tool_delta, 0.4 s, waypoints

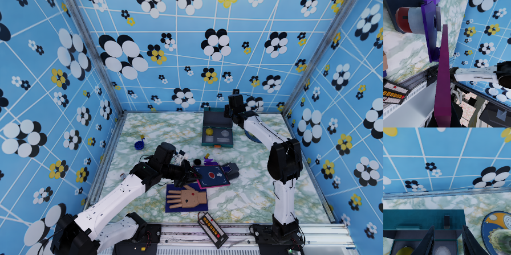R 229 685 705, 9 55 83, 100 -2 -9, 34. L 28 668 289, 88 47 2, 45 -86 22, 9. Camera 883, 0 77 64, 100 0 0

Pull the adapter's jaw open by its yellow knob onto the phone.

R484495471518500487500 L507507501496504504491
